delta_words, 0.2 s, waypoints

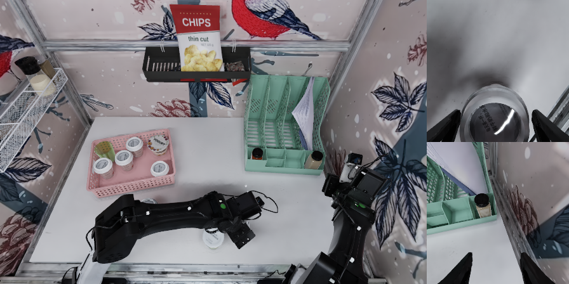R 416 691 408, 25 59 77, 95 1 -31, 54. L 87 810 294, 29 94 19, 53 0 -85, 84. Camera 877, 0 77 64, 100 0 0

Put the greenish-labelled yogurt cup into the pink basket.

R left 1 away 1 tipaway 0 open 1 L tipaway 0 open 1
